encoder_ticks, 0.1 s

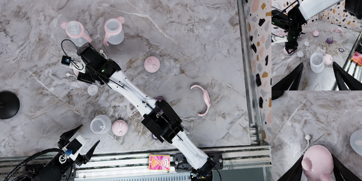R joints 43 147 124 -33 -20 -25, 416 160 37, 16 61 -78, 97 -26 -1, 66. L joints -61 26 22 -22 -14 -6, 153 112 182, 64 -64 -42, -71 -70 -1, 73. Camera 221 -45 943, 10 -2 -99, -6 -100 1
2538,3722,3459,1676,1816,1762,66,1356,2341,2302,1794,1893,1974,73

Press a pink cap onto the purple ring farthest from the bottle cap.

2538,3722,3459,1676,1816,1762,80,1370,2360,2283,1852,1910,1985,74
